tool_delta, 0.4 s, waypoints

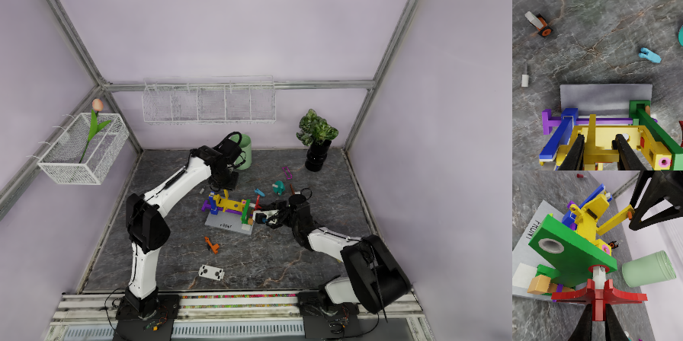R 24 753 429, -76 36 55, 14 -73 67, 14. L -111 715 505, 7 96 28, 97 0 -24, 27. Camera 878, 0 77 63, 100 0 0

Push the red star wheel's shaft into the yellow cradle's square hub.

R503499503500501501486 L500500500500499500473
